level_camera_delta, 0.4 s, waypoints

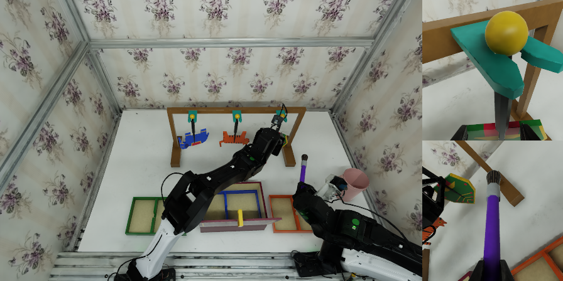R 306 709 352, 6 45 89, 70 62 -36, 15. L 242 693 573, 48 29 83, 86 3 -51, 46. Camera 891, 0 79 61, 100 0 0

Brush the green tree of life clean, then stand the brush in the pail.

R523480505490514520485 L459470456505501494501
